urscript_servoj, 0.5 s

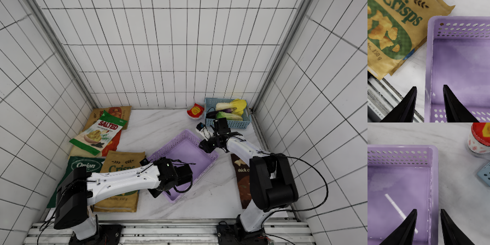R joints 10 100 64 -23 -21 -28, 399 -170 87, 41 44 -80, 70 -71 -3, 46. L joints -66 106 81 -77 -23 -113, 182 59 105, 29 32 -90, 71 -71 -3, 45. Camera -54 -65 801, 65 0 -76, 0 -100 0
servoj([0.1812, 1.7405, 1.1130, -0.4022, -0.3627, -0.4813]) # right
rq_move(128) # right
servoj([-1.1558, 1.8499, 1.4180, -1.3410, -0.4068, -1.9804]) # left
rq_move(132) # left

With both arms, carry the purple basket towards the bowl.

servoj([0.1718, 1.7721, 1.0579, -0.2816, -0.3808, -0.4969]) # right
rq_move(151) # right
servoj([-1.1607, 1.8751, 1.3393, -1.2238, -0.4071, -1.9968]) # left
rq_move(154) # left
